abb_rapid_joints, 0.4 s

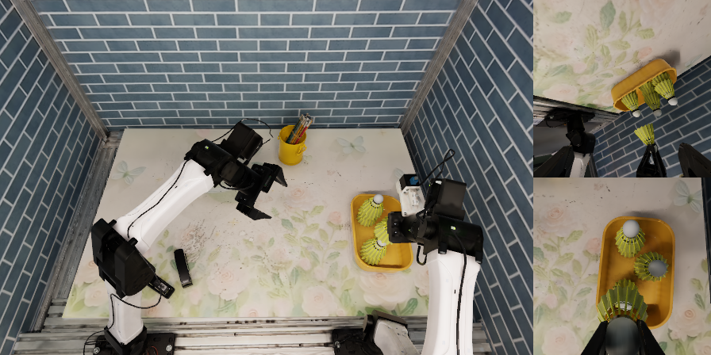R joints -18 58 68 -70 -10 -16, 228 -350 236, 52 1 -85, 1 -100 0, 24. L joints -40 113 116 -65 30 -100, 305 -58 236, -2 -63 -77, 79 -48 38, 88. Camera -107 -22 926, 57 -2 -82, -2 -100 1
T_ROB_R: MoveAbsJ [-18.0,57.5,67.9,-69.7,-9.9,-15.7], vmax, fine, tool0;
T_ROB_R: g_MoveTo 24.5;
T_ROB_L: MoveAbsJ [-40.4,113.3,115.5,-64.8,29.7,-99.6], vmax, fine, tool0;
T_ROB_L: g_MoveTo 88.2;

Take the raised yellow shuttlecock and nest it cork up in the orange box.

T_ROB_R: MoveAbsJ [-17.4,57.5,67.7,-70.0,-8.3,-14.5], vmax, fine, tool0;
T_ROB_R: g_MoveTo 17.3;
T_ROB_L: MoveAbsJ [-40.6,113.5,115.5,-64.5,29.3,-100.0], vmax, fine, tool0;
T_ROB_L: g_MoveTo 88.5;
